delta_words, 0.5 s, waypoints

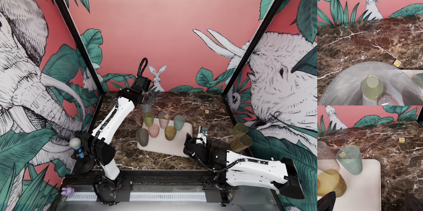R 224 691 337, 6 44 90, 99 10 -11, 90. L -73 588 537, 10 76 65, 99 0 -15, 81. Camera 882, 1 77 63, 100 -1 0

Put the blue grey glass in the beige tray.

R right 196 up 16 away 7 tipnear 18 cw 17 tipright 1 open 1 L right 91 down 43 near 162 tipaway 1 close 6
